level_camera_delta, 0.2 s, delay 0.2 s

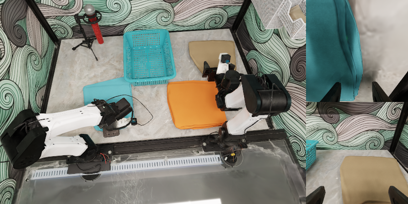R 299 702 579, -6 11 99, 100 -1 7, 90. L -203 814 284, -14 98 13, 17 16 -97, 46. Camera 841, -1 89 46, 100 1 0

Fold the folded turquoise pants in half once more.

L498518500500501500499
